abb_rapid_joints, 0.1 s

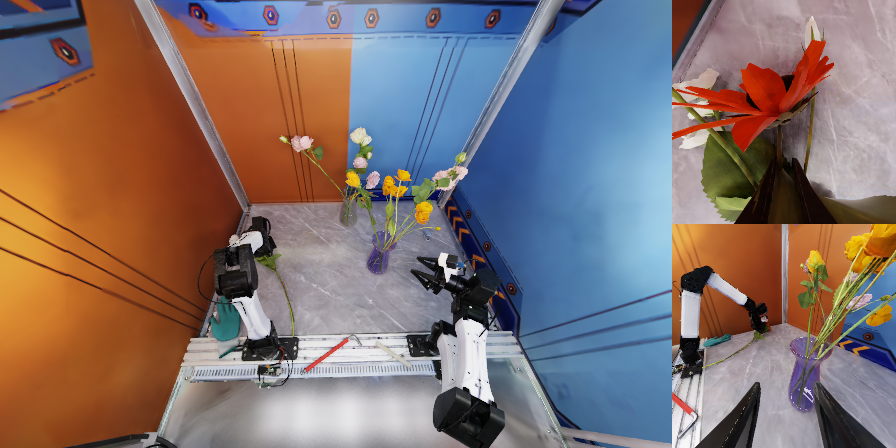R joints -27 30 19 8 -82 -1, 198 -219 252, 57 82 -1, 82 -57 1, 56. L joints 10 111 72 -31 -9 -21, 414 401 31, 33 21 -92, 54 -84 0, 16. Camera -133 59 878, 64 -1 -77, -2 -100 -1
T_ROB_R: MoveAbsJ [-27.3,29.8,19.3,8.4,-82.3,-1.4], vmax, fine, tool0;
T_ROB_R: g_MoveTo 55.5;
T_ROB_L: MoveAbsJ [10.1,110.8,71.5,-30.7,-9.1,-21.2], vmax, fine, tool0;
T_ROB_L: g_MoveTo 16.4;

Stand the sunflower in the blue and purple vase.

T_ROB_R: g_MoveTo 55.4;
T_ROB_L: MoveAbsJ [10.1,110.8,71.5,-30.7,-9.0,-21.2], vmax, fine, tool0;
T_ROB_L: g_MoveTo 15.7;
